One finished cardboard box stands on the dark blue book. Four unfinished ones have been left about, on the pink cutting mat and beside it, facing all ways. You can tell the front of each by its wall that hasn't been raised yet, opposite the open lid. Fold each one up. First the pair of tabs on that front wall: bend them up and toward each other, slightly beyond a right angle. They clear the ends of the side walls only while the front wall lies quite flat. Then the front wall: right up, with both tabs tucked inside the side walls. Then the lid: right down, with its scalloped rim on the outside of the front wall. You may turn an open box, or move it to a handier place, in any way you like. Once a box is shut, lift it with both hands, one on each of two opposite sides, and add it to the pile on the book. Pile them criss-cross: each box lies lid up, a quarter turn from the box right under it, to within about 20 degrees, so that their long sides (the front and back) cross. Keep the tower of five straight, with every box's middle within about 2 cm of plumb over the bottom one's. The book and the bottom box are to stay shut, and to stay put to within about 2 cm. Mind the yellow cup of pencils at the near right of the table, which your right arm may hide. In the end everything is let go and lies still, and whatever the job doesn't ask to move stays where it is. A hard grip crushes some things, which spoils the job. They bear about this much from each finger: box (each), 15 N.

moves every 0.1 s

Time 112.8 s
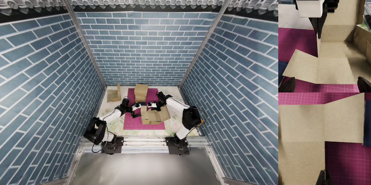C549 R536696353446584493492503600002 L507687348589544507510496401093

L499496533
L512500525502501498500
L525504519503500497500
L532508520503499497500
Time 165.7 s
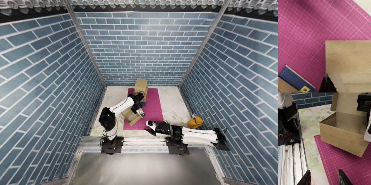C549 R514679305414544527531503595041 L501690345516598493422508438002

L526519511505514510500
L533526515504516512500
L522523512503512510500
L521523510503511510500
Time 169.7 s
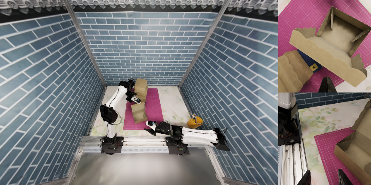C549 R514679305414544527531503595041 L492667362538592489438516423002

R502497501502493493500 L491504522499491489500
R503495501503489490500 L489514526498488489500
R502492501503489491500 L490515523498489490500
R507487505504486490500 L494520520495488490500
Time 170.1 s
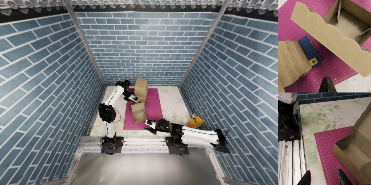C549 R515678306416550522525500597041 L487673368544589491447518417002

R513485510504483487500 L497525516493486489500
R512486509504485489500 L500521511493488490500
R515487506503483490516 L509508495494487488500
R520492503502482490516 L521491481497486484500
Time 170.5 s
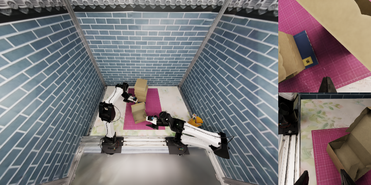C549 R519673313419556517516494598051 L485683369549586489459512410002

R519493503501484491509 L522483477498487484500
R519493503500485493500 L525472473501487483500
R519496500499484494500 L527472472501487482500
R520497501498484494500 L525480467499488482500
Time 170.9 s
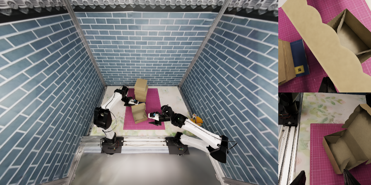C549 R525671318422561511508492599056 L490681358559581492471512405002

R522499504496485495500 L525489467498487481500
R522501503495483497500 L525494469498486480500
R518502499495485498500 L521493480499489482500
R517505498494485501500 L521497486500489480500
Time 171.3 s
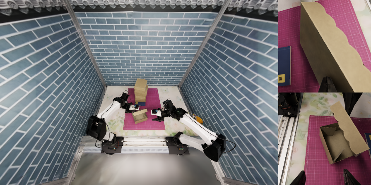C549 R532673324424565503500495600056 L494685345568573496483510402002

R517506500492485503500 L521502488501489478500
R513502499493488503500 L517501490501491482500
R512505503493488505500 L516501494501492481500
R512507505493487508500 L516503501502491479500
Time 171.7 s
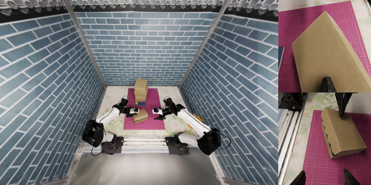C549 R537677328424565493492501600056 L496693340576565501495507400002

R512513514491488511500 L510509499500490480500
R511518518490490512500 L506507502499490481500
R505510510493491512500 L506492510502492482500
R500509511496492512500 L504493508501494487500
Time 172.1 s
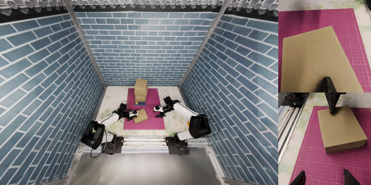C549 R541687336422560483485508599056 L497700337584554505504503400002

R498510515498493512500 L501498504500495492500
R498511516497495511500 L500500502499496495500
R495516519498496511500 L498503500498497497500
R490517520500496511500 L497506497496498500500
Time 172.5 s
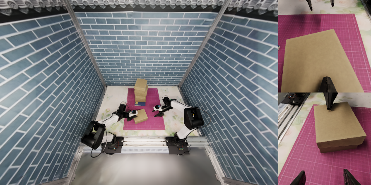C549 R541695342419555478479508598056 L498700337587550507506502400002

R489514519501496511500 L496508496495498501500
R484517517501495510500 L496495493494499502500
R480518515502494510500 L496483490492500502500
R481513512501495509500 L496480490493500502500
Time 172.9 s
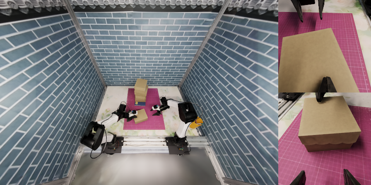C549 R537704348417551477475504597056 L497699335585552504506497400002

R478514509500495508500 L485477488497499498500
R475514508499496508500 L474476486502497494500
R478512507498496507500 L474478487504498492500
R482512501495497505500 L476493491507498490500
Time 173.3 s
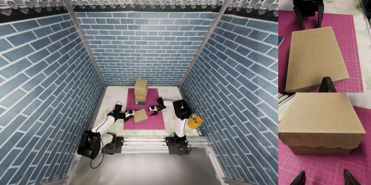C549 R531711351417549474469498595056 L489694334586550510513498401002

R488510497493498503500 L477509498509498489500
R491507494493498503500 L479513503510497489500
R494503494492499503500 L490514510512500490500
R497498495492500503500 L501513515513503492500
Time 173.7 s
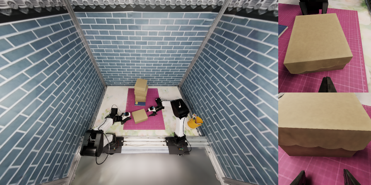C549 R529715351417549472467497594056 L482704333588546515519496402002

R498495495492500503500 L504514516512503493500
R498495495492500503500 L503508516512502494500
R498495495492500502500 L504502513510502495500
R499495495492500502500 L505499510508502496500
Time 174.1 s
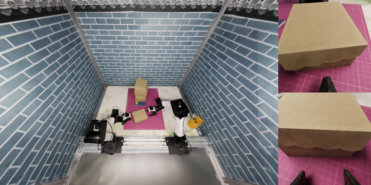C549 R529715351417548472467497594056 L482711335588544516518498402002

R499496494492500502500 L505500505505503496500
R500498493493500501500 L505500502503502496500
R501499495495500500500 L504500501501502496500
R501499497 L505499500501502496500
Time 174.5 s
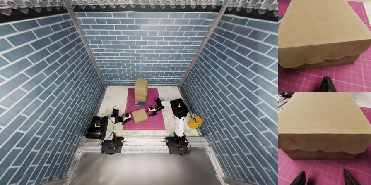C549 R528714350416545469467503594056 L482714336588545515518497402002

L505499500501503497500
L506499500501503497500
L505498500501502497500
L504495502502502496500
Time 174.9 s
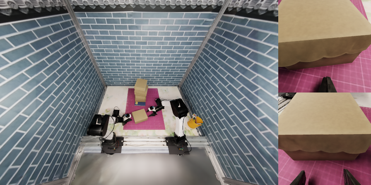C549 R528714349416545469467504594056 L483717335588545513517494402002

L503493503503501496500
L503492502503501496500
L503492502503501496500
L503492502503501497500
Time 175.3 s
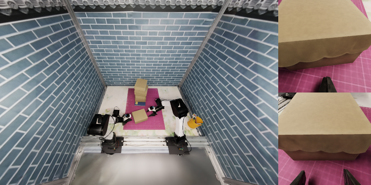C549 R528714349416545469467504594056 L483717335589545513517495402002

L503492501502501497500
L503494501501501497500
L502495501
L501497501
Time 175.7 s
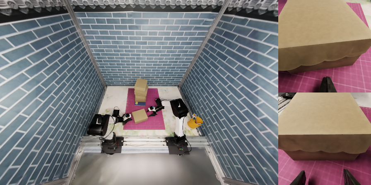C549 R528714349416545469467504594056 L483715335590542513516496401002

L501498500
hold
hold
hold
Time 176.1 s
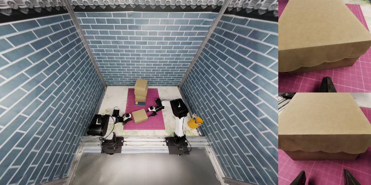C549 R528714350416545469467504594056 L483715335590542513516496401002

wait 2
R493498497501502501500 L505499505501501500500
R485496493502504502500 L510498509
R483497488501503502500 L513500511
R482493489 L512502513501499502500
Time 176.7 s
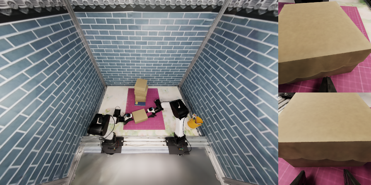C549 R525715346416545470468504595056 L487714335591540510513495401002

R486492496 L508503512501498503500
R491493497501501501500 L505503511501498503500
R494492495500500502500 L503501511502498502500
R493490492499498503500 L504499510503499501500
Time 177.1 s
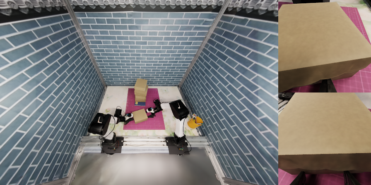C549 R523715346416545471470504595056 L489714335591541509513494401002

R492485490498497504500 L504493509503500500500
R492481488497497504500 L505488508502501500500
R490472489497497504500 L505480509
R488463492497497505500 L505473510502500499500
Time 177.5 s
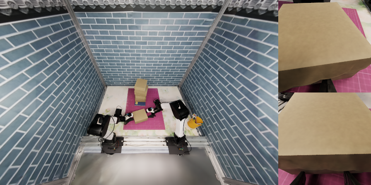C549 R524713346416545471470506595056 L489712335591541508513491401002

R491454496498501507500 L505463516504496497500
R495449499497505510500 L506456520504492495500
R496439499497508512500 L506448523503490493500
R496432499496509514500 L505443522501490493500
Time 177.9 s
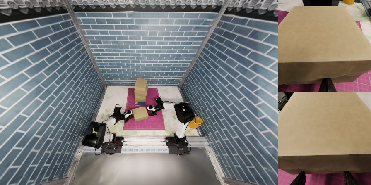C549 R524702347413544477477505597056 L489700339591537517521493402002

R494427500496509515500 L502440522500491493500
R492425500497508515500 L499440521499491493500
R490426500498508514500 L498442518498493493500
R490428501498509512500 L498444516497494493500
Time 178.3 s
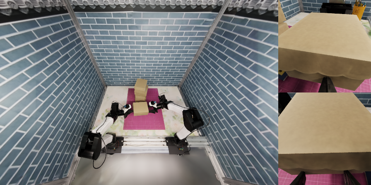C549 R524683350408537490491505599056 L489681346592529527530495405002

R489427502499509512500 L498444516498494494500
R488426503501509511500 L498444516498494494500
R487426504502509511500 L497444519499493494500
R486424506503510511500 L497444521499492494500
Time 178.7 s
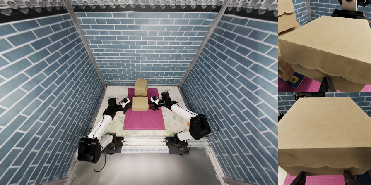C549 R523665352405530500502508600056 L487663352591523534536494407002

R487422507505511511500 L497445526499491495500
R488421508506511512500 L497447529499490494500
R490421510507511512500 L500445532502489493500
R491422512507511513500 L502444534505488493500
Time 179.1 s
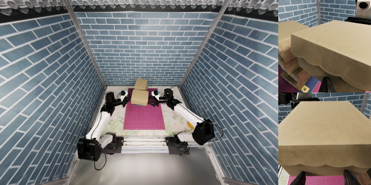C549 R521647356404524512514508599056 L486645361588516544545494411002

R494428518507511513500 L504442538507487492500
R497434523507511513500 L507440541509486492500
R499444528507510512500 L510450543509488492500
R501454533508508510500 L512460544508491493500
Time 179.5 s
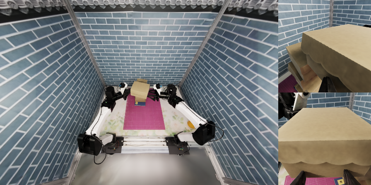C549 R521631363404515524525507596056 L487630373583507556556496417002

R500468528507506508500 L511473536506494495500
R500478530506504506500 L511480536505500497500
R500482532506502504500 L511482537506505499500
R499482530506501503500 L510483533506506500500
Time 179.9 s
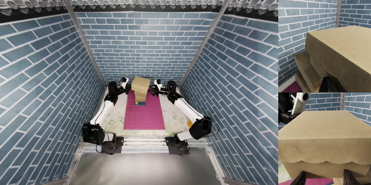C549 R522628374405512530531507595056 L489627386581506558559495419002

R498486530506499503500 L509489533506506500500
R498490529507497503500 L508492533506505500500
R498490529507497503500 L508492534507505500500
R497495532508497502500 L507497537506504500500
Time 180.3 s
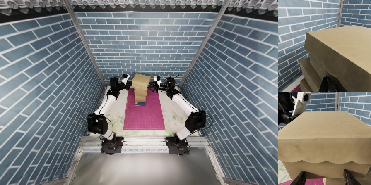C549 R523629386405511531531508595056 L491628397582506556557494418002

R496497533508497502500 L505499539506503500500
R496496531508497502500 L504498537507502500500
R496495528509497502500 L504497533507501500500
R496494525509497502500 L503496530508501500500
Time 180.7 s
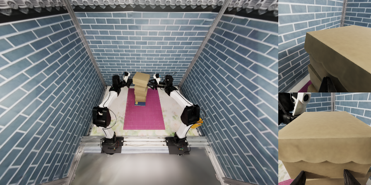C549 R524632397405511530531508595056 L491632409583506556556493418002

R496501516509498502500 L502504521507500500500
R496511507508498501500 L501516513506500501500
R497516500506498501500 L500520507504500501500
R497519499505498501500 L499523506503499501500
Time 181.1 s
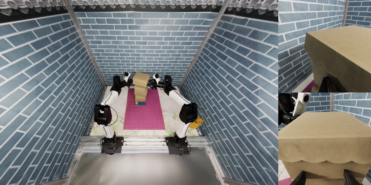C549 R524636400405511530531507595056 L491636412583505556556494418002

R498515499505498501500 L497520508503498501500
R498511500505499501500 L495517510503496501500
R501504498506499501500 L492510511504497501500
R503500497506499501500 L489507511503498501500
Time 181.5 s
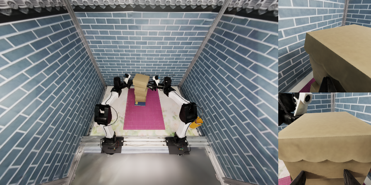C549 R524640399405510529530507595056 L491639412583505556556494418002

R509496494505499501500 L485503512503499502500
R513492491505499501500 L483501511
R520488488503499500500 L476498514501499502500
R527482485502499500500 L472494514500499502500
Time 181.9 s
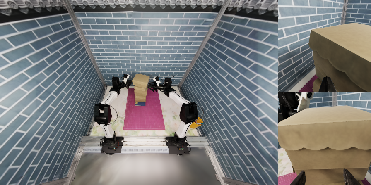C549 R527642398404511527528509596056 L487639412584506554555494416002

R532477482503499500500 L467488510
R530478480504499500500 L467488505502499502500
R526483481504498500500 L470490501502499502500
R521488484503498500500 L475489500503499501500
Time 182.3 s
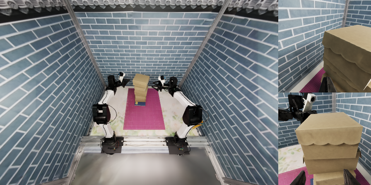C549 R536636394404511527528509596056 L478637413584507554554492416002

R513492488503498500500 L484488500504499501500
R511492491504500500500 L485485501505498502540
R510490493505501500500 L485485503506496502540
R511487494506502500500 L482484504506495502529
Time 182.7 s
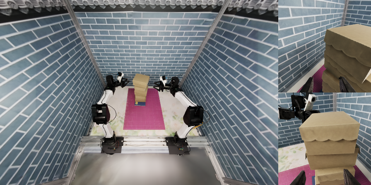C549 R539636394404511526527510596056 L475637413584507553553491416043

R512485495506502500500 L482484504506495502509
R511485494506502500500 L483484503506495502505
R510485494506502500500 L483483503507495502500
R510485495506502500500 L483483503507495502500
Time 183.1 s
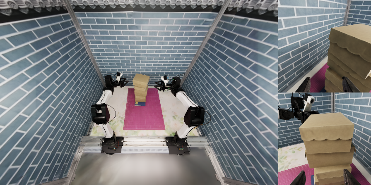C549 R542635394405511528529509595056 L471637413583507555555491417050

R509485495506501500500 L485482503507496502500
R507486495506501500500 L488482502507496502500
R504487495506501500500 L491482502507497502500
R503486495507501500500 L493483502507497502500
